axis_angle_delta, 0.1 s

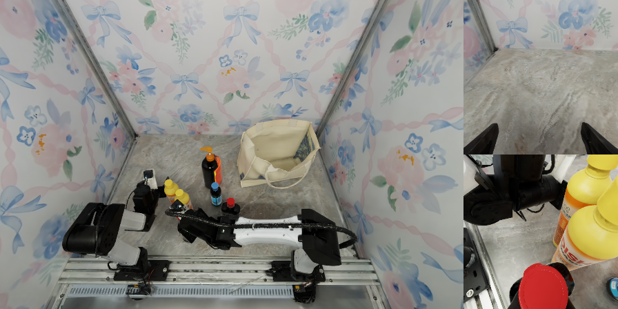R 142 135 173, 46 67 -59, 83 -56 1, 21. L 362 311 93, 95 10 -29, 10 -100 -2, 92. Camera -126 -41 889, 63 0 -78, 0 -100 1

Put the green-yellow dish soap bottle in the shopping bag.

right position: -0.1 -0.1 4.4; rotation: 0.49 0.87 0.07 0.4; gripper: 0.0
left position: 0.0 0.0 0.0
